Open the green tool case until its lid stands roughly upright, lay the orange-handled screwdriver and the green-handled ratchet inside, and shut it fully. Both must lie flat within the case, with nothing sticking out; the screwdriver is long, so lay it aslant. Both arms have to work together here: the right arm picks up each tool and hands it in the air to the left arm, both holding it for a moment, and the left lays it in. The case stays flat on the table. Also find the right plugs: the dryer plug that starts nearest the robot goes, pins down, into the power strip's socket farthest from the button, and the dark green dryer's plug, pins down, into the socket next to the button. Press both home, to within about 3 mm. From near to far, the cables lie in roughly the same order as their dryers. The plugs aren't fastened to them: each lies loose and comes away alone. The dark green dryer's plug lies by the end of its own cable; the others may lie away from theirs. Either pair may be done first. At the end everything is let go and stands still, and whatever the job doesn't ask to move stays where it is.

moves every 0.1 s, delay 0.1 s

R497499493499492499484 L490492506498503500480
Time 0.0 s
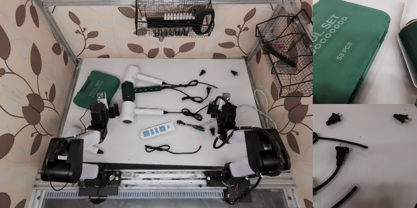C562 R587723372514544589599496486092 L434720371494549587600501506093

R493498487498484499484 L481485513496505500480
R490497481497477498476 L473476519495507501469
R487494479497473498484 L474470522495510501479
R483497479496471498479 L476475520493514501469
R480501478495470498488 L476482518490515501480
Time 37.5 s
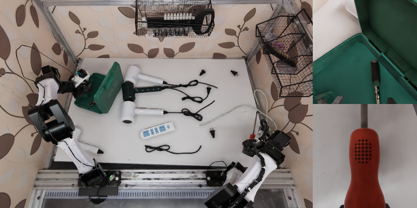C562 R611721309516593534592498461031 L414703389563562546550513414042

R480480510500489503490 L505466490502508491500
R482482512501491502490 L509470490503508491500
R480485515501491502490 L513473489503509491500
R475485520501488502490 L516469489505511491500
R484485517502492501490 L513474493505509492500
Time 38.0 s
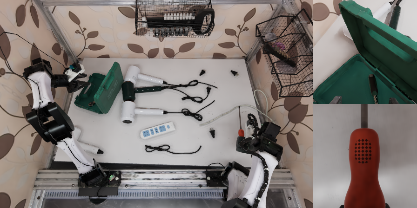C562 R599717313504594532598502481031 L416686386570556544540519411044

R485485518502493500490 L522480490506510492500
R482485519502492500490 L531487486506511492500
R476484523502489501490 L539485483508512493500
R485485519503494501490 L532483487508509494500
R485485520503494501490 L532481486510508496500
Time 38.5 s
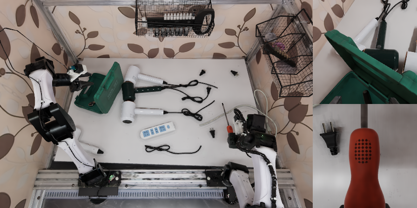C562 R589716317496596529600505499031 L425681382578550538529524407044

R482485522504492501490 L534486486511508496500
R475483526504488501490 L540493484512509496500
R482484524505492501490 L532493491511508497500
R482484525505492501490 L531494493513507497500
R479484526505491502490 L531497494513507497500
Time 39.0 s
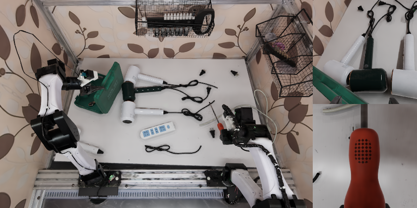C562 R581716320490597523599507512031 L440678375582546533519533407044

R473482529505488503490 L538501490513508497500
R479484526506491503490 L531497495511507497500
R477484526506491504490 L531497497511506497500
R474484525505490504490 L531500497511506497500
R468483528504487505490 L537505493511507497500
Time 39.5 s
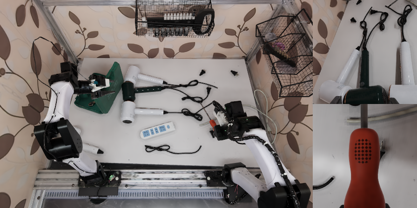C562 R573714325487597520596508526031 L453680370585543530509543410044

R474484525505490505490 L530501497510506497500
R473484525505489506490 L529502499511506497500
R471484524504488506490 L530505500511506497500
R466484527503485506490 L536510497511508498500
R471485523504487506490 L530505499510506498500
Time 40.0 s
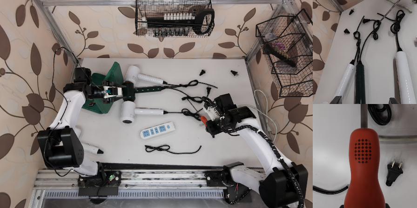C562 R564713331482597515591511539031 L467685365588540524500551414044

R471485522504487506490 L528505502511505498500
R470485522504485506490 L530508502511505499500
R465484525503483506490 L535513500512506499500
R471486520502486506490 L528510502510505500500
R471486519502486506490 L527510504511504500500
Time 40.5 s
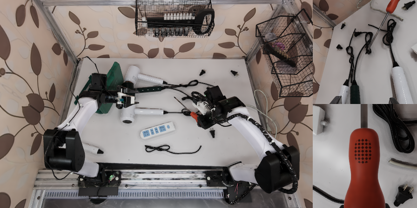C562 R554711337477597511584514553031 L481690361591537517491559420044

R470486518502485506490 L529510504512504500500
R465486520501483506490 L535516501512506500500
R471488516501486506490 L529514502509505500500
R469487516500485506490 L523513507508503499500
R468487516500484506490 L519513508507501499500
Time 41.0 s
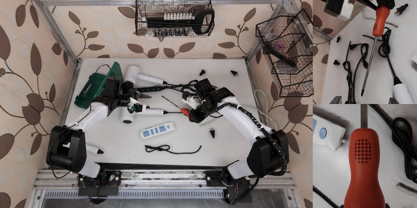C562 R544709343473596506574517565031 L494694358593536512483568429044

R465486518500482506490 L518515506505501500500
R473489513500486506490 L514512505504501500500
R478490509499488506490 L511510507503500500500
R480490507499489505490 L509510507503500500500
R479489508499489505490 L510511505
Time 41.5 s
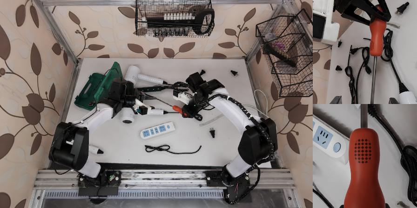C562 R536708348471596500563519575031 L499697358593535511481573434044

R479490508500490505490 L510512504501501500500
R483491506499491505490 L508511505
R485491505499492505490 L507511505501500500500
R485491506499493505490 L507510505
R484491505500493505490 L507510504501500500500
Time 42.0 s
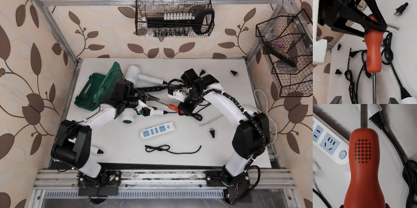C562 R531707350470595496556521580031 L503698357593534510480574436044

R485492505500493505490 L506511505
R487492503500494505490 L504510505
R490493503499496505490 L502510506
R492493502500497504490 L501508505
R492493502500497504490 L501508505
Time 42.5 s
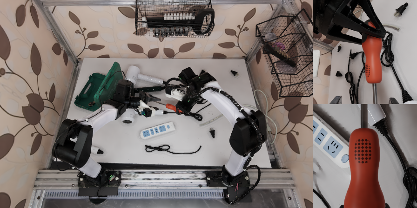C562 R529707351469595495553522582031 L504699357594534510479575437044

R492493503500497504490 L501509505
R492493503500497504490 L501509505
R493494503500498504490 L501508504
R496497501500499503490 L500504503
R498499500
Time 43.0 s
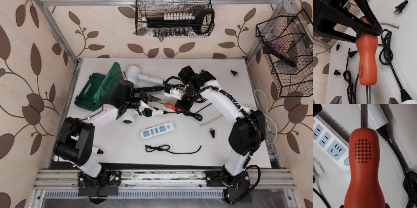C562 R527705352467594494550523583031 L504701358593535510479574436044

hold
hold
hold
hold
L510504501
L518507501
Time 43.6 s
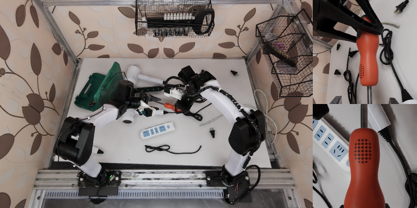C562 R527705351466594494550524583031 L504701358593534510480575436044

L523508501
L517503502
L513499505
L512497506503499499500
L513498505
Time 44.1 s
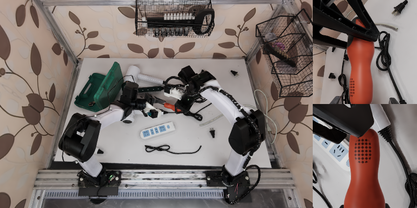C562 R527705351466594493550524583031 L511705358593535509479573435044

L513498504
L511495505503499499500
L511493506503499498500
L511493506503499498500
L512494506503499498500
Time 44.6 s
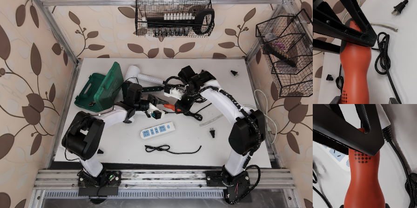C562 R527705351466594493550524583031 L514707357593536509478573435044

L509493506503500499500
L507492506503500499500
L505491506503500499500
L503493504
L503494503
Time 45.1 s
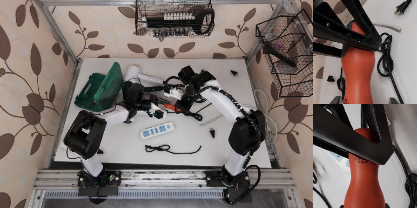C562 R527705351466594494550524583031 L516707358593535510479574436044

L503494503
L503494503
L502496502
hold
hold
hold
